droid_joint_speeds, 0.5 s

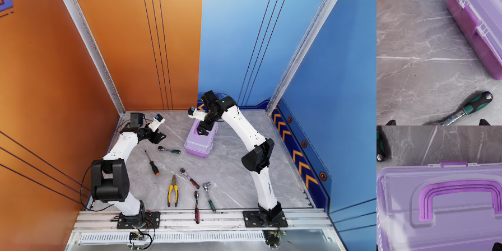R joints 32 130 143 -81 -7 -34, 417 -18 212, 27 30 -92, 91 -40 13, 93. L joints 1 92 69 -30 33 35, 408 223 164, 52 -52 -68, -71 -71 0, 66. Camera -142 63 873, 65 0 -76, -1 -100 -1

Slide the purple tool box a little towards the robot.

[0.00, 0.06, 0.10, -0.04, -0.01, -0.02, 0.00, 0.00, 0.00, 0.00, 0.00, 0.00, 0.00, 0.30]
